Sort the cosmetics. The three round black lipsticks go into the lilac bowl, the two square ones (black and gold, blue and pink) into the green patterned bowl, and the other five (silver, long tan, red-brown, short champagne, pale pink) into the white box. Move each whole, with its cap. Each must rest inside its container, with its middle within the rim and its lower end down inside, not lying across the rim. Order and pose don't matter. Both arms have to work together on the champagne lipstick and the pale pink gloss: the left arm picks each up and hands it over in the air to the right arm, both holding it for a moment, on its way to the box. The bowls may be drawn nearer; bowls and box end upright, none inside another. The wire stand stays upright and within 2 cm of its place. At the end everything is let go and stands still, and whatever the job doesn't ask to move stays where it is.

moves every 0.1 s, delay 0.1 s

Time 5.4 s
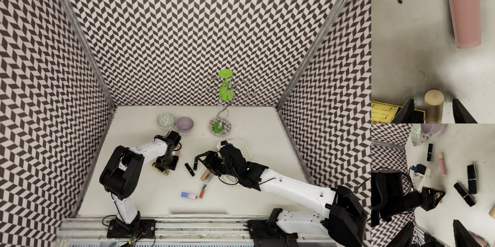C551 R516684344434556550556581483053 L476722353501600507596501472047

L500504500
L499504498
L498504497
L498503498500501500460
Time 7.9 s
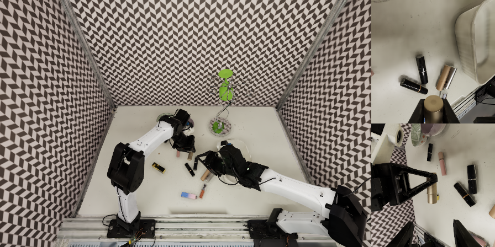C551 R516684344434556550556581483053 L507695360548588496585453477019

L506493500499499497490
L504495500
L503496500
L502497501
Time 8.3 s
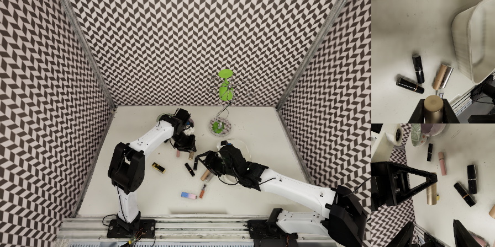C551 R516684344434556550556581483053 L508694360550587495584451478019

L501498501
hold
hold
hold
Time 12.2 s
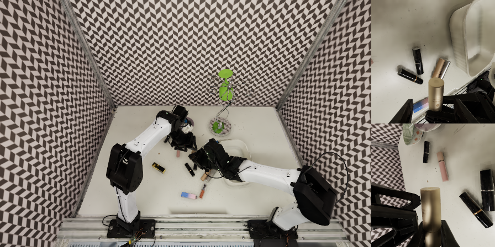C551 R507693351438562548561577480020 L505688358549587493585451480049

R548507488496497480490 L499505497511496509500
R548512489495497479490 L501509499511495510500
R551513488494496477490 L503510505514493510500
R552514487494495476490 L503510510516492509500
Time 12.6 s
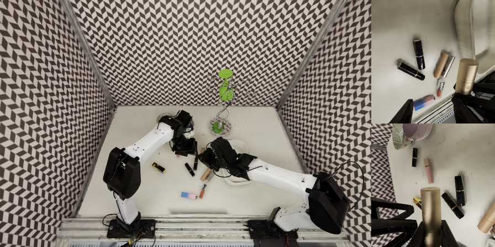C551 R519693351447571546571567479020 L507692352540591495589460477049

R548513488494495478490 L502507512516492508500
R551514488494495477490 L503507514517491508495
R553515489494494477490 L504507516518491509495
R549513489494494478490 L503506515517491508500
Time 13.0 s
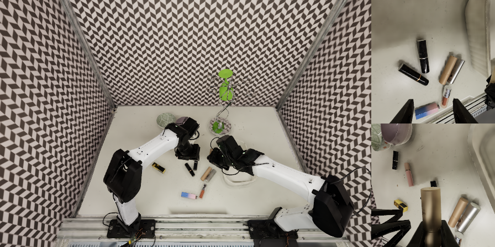C551 R531696351461582542583551478020 L508698350531595504593471477045

R550514489494494478490 L504507516517491508500
R550515489494494477490 L502509517517490508500
R547515490494494479490 L501509517516491508500
R549518491493495478490 L502511517516491509500
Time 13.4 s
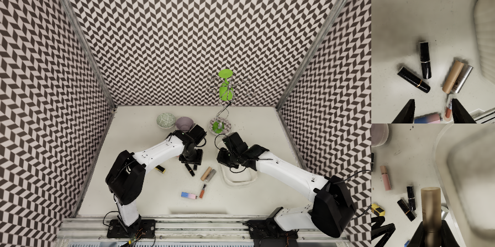C551 R544699352475589539591535479020 L511703349523597513595481477045

R545519491493494478490 L502512519516491509500
R542520491493495479490 L501515519515491509500
R533519489493495483490 L498514518512492507500
R527519489493496485490 L497511519511493506500
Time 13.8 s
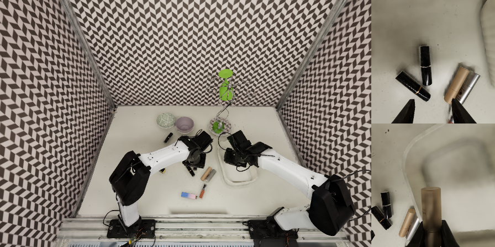C551 R554702354488592536596520481020 L512707349515597522597490479045

R523521488493496486490 L497508520511493505500
R522523487492497486490 L498508518511494505500
R521522486492498487490 L499508516510494505500
R520520486493498489490 L498507515509495505500
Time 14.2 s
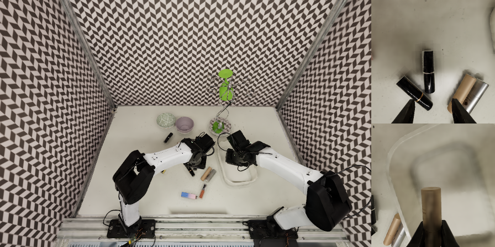C551 R557705355495593535598512483020 L512709351510596526598495481045

R520519485493498490490 L497505516509495504500
R519520485493499490490 L497504516509495504500
R518521485493499490490 L498504515509495503500
R517520485493499490490 L498505514508495504500
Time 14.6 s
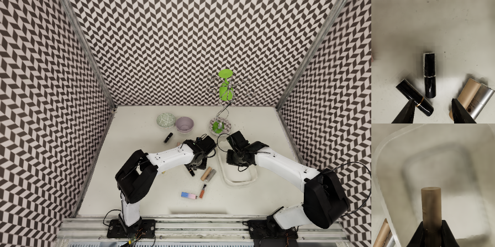C551 R560708355499594534598507483020 L512711352508595529598498482045

R516517485493499492490 L497504513507495503500
R514513485493499493490 L497502513507496503500
R512512485494499494490 L497499513507496502500
R512512484494499495490 L497499513507496501500
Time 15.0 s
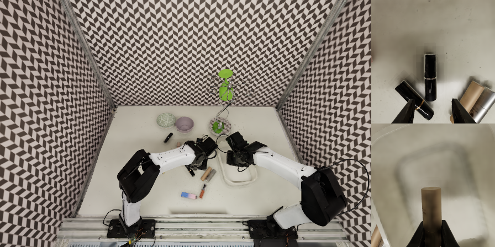C551 R561709355502594534599504484020 L512712352506595530599499483045

R512511484494499495490 L498499512506496501500
R512511484493499495490 L498500511505497501500
R510509486494500496490 L498500507504498501500
R507505490496500497490 L498500505
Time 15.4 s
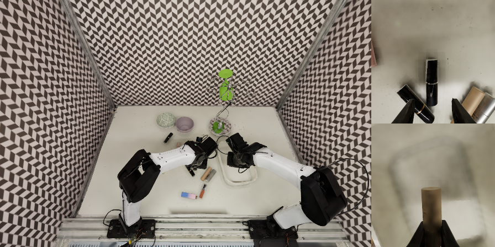C551 R562711353504595531599501484020 L512712354504594534599501485045

R505504493497500498490 L499500502
R503501496
hold
hold
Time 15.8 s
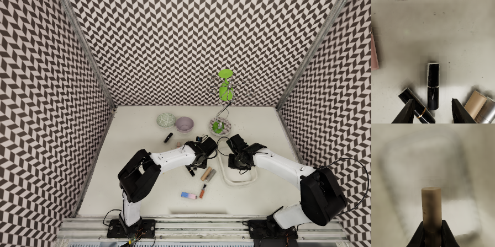C551 R564712351506596528599499484020 L512712355504593536599501486045

hold
R499499501
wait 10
R499508501 L501513505
R498518501 L501527510499499500500
R499517501 L502526509
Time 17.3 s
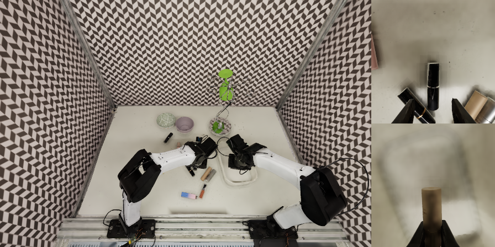C551 R564713351505596529599499484020 L512714355504593536599501486045

R498519502 L501528511
R498519503 L501524512
R498521502 L502517511
R499520501 L501512508
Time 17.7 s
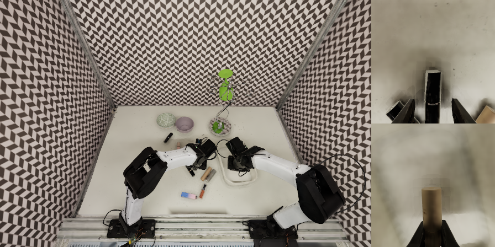C551 R564718351505595529599499484020 L512721358503594535599501487045

R498513501 L500507505
R499508501 L500505504
R499506501 L500505503
R500506500 L499506503
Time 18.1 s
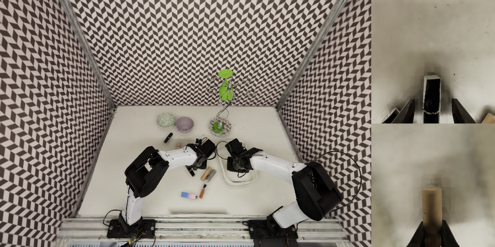C551 R563720352505595530599500484020 L513722358504593535599500487045

R500506499499500499514 L499505502499501501460
R500506498498500499514 L499504502499501501460
R501506498498500499512 L500501501500501500476
R501504498 L499501500500500500482
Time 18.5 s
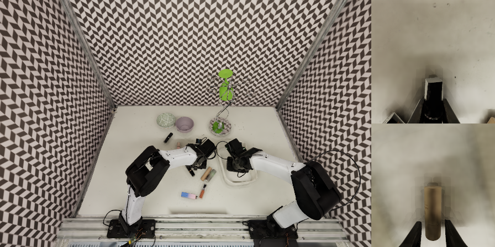C551 R563721352505595529599500484033 L513723359504594535599501486019

R501502499 L499501500500500500482
L499501500500500500482
R500489497 L497486505501502500490
R499477495 L496470510502504500490
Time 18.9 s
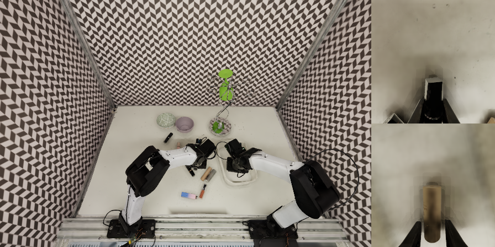C551 R563721351505596529599499484033 L513723359504594535599501486019

R500459492 L492455523505510499490
R498442494 L492440536509515497490
R497435493503500502508 L493431544513520495490
R500438489501500500508 L495428546514523494490
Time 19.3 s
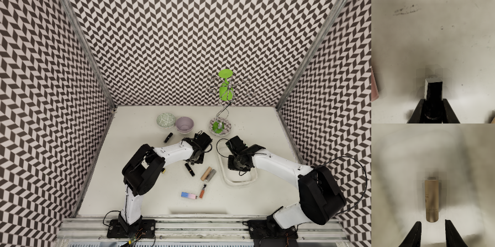C551 R562709351504595530599500485036 L508714368508592538597501477019

R503460486498501499505 L500445530511519496490
R505478488497501498500 L505463514507514497490
R505491490 L508476501504509498490
R503493494 L509480498503506498490
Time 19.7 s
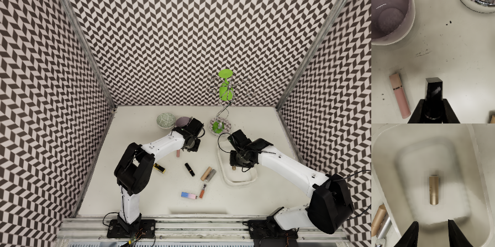C551 R563701348506596528599499485040 L506705376514590541593501464019

R501491497 L508479499504503497490
R500491499 L508479500504502497490
R499491500 L507479500504502496490
R498491502503500501500 L506482501503501497490
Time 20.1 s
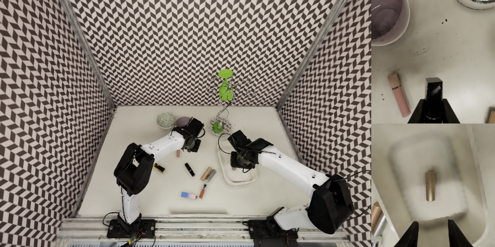C551 R564700347507596527599498484040 L507703376516589542592501462019

R498494502 L503489501502500498490
R499497501 L501497501
L500504499
L499504499
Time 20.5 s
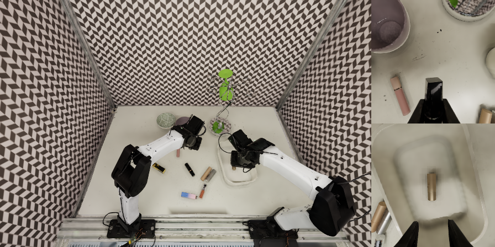C551 R563699348506595529599499484040 L508699376518588544592500461019

L499504499
L499504499
L499504500
L499504500
L499504500
L499504500
L499504500
L499504500
L499504500
L499504500
L499504499
L499504499
L499503500
L496492509
L494480519
L494473523
L491466531
L489469531
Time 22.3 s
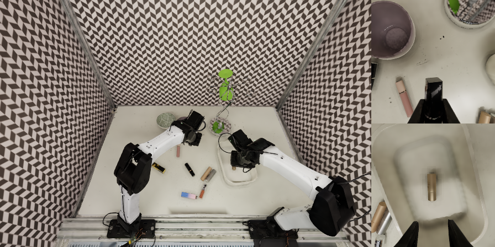C551 R563699348506595529599499484040 L507693383518587545593500463019

L488473533
L490482523498503501490
L489489524497503502490
L488492527497504502490
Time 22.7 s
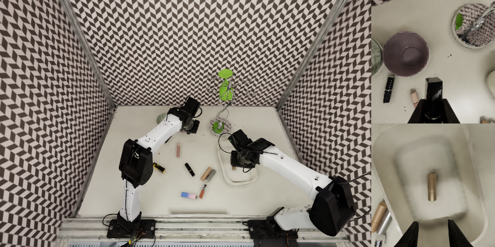C551 R563699348506595529599499484040 L504686393517587546593500464019

L488492537498504501490
L488494528499503501490
R497499501499500503500 L488505524498503501490
R493497502499500506500 L491514523498504501490
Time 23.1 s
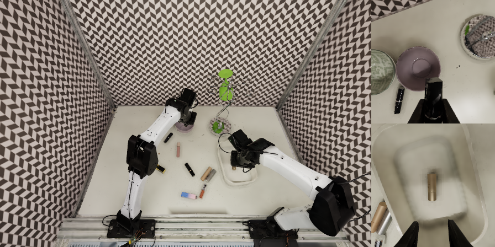C551 R563699348506595529599499484040 L501685404516588545594501465019

R490496503499499508500 L492520531499504500490
R490495503499499508500 L492517526
R488494504499499509500 L492522520
R488492505499500510500 L496525515501503499490
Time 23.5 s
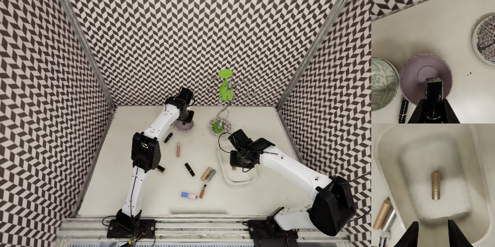C551 R561698348501596528599503485040 L498694412515589542593501464019

R486491506499500511500 L499530518502503498490
R488493505500499509500 L500528517502503498490
R487493505499499510500 L499532517503502498490
R486492505499499511500 L499535514503502498490
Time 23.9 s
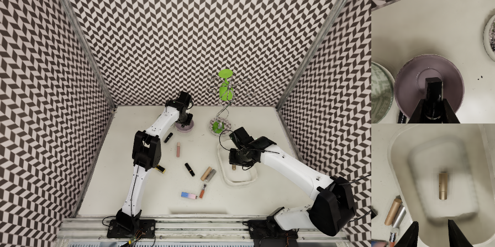C551 R558697349494596528598510485040 L497703414516590541593500463019

R486491505499499511500 L501531513504502498490
R484490507499499513505 L502525513504502498490
R482489507499499514505 L502520513505502498490
R480488508498499516500 L501512512504502498490
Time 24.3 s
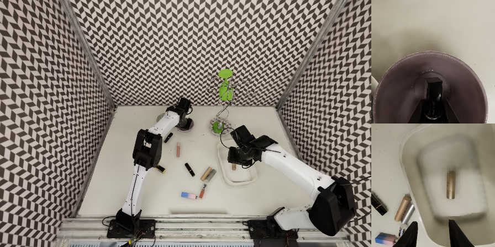C551 R555695350485595527597519485045 L497714415516590541593500463019

R478487508498499517500 L501506510504502498490
R478487508498499517500 L500502508503502498490
R478488508498499517500 L500502506
R477489507497499517500 L499501505501502499514
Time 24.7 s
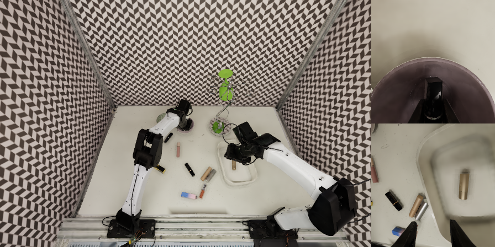C551 R551691352473592527594532485045 L497715416517589543593500463019

R477489508497499517500 L499501504501502499513
R477489509497499518505 L499501504501501499511
R477489509497499518505 L500501502
R477490509497498517500 L501487497
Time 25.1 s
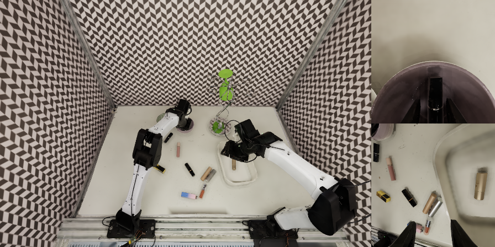C551 R546688353460588526588545485049 L497715418518588544593500462031

R477490509498498516500 L500473494499499500500
R480492509498498514500 L499468493
R482493508498499513500 L498459484499496500500
R483494508498499512500 L496455473499494501500
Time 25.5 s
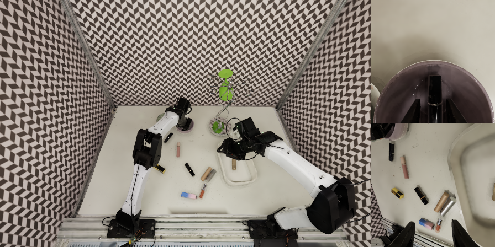C551 R541686354450583525583554485049 L497712417518589542593500462031

R483494508498499512500 L494449463498491501500
R486495508498499510500 L495450469500491500500
R487496508498499510500 L496456466501491500507
R486496508498498511500 L493469460499490500507
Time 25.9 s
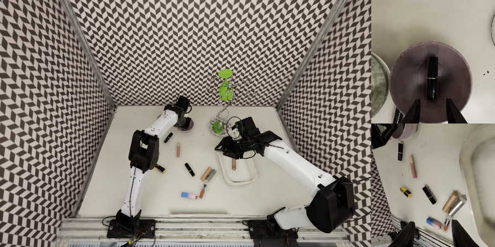C551 R538684355444579524578560484049 L496703409515590541594499467034

R485495508498498512500 L489478451497488501505
R486497507498498510500 L492477462500490500500
R486498506498498510500 L493478463501489500500
R485499506498498510500 L492481463502489500500
